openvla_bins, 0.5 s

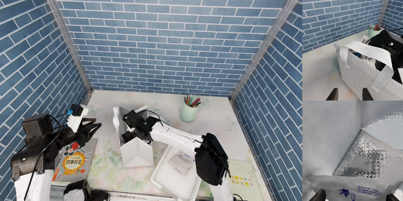R -101 200 759, -37 39 84, 78 -36 51, 73. L -225 93 569, 60 -28 75, 77 47 -44, 33. Camera 816, 1 -68 -73

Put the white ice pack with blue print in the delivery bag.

131 144 139 115 139 121 192 128 128 128 128 128 128 93
